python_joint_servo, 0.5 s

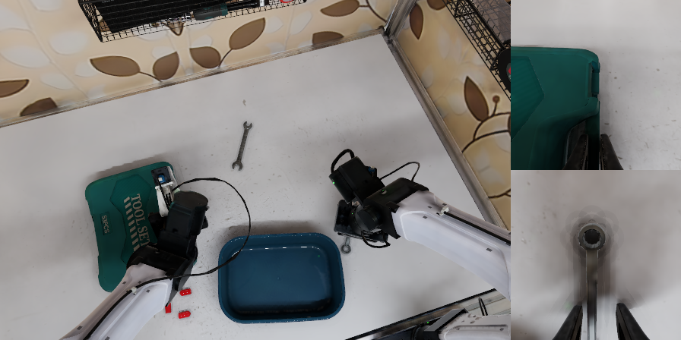R joints 14 93 47 -41 6 44, 255 -254 14, 8 -7 -99, -50 -86 2, 32. L joints -37 111 59 1 -26 -29, 413 96 48, 72 1 -69, 3 -100 1, 14. Camera 159 -4 768, 35 -10 -93, -29 -96 0
right.servo_j([0.249, 1.630, 0.818, -0.713, 0.102, 0.769])
right.gripper.move(0.032)
left.servo_j([-0.642, 1.943, 1.026, 0.012, -0.458, -0.503])
left.gripper.move(0.014)

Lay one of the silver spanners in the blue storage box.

right.servo_j([0.247, 1.627, 0.815, -0.692, 0.097, 0.758])
right.gripper.move(0.000)
left.gripper.move(0.000)
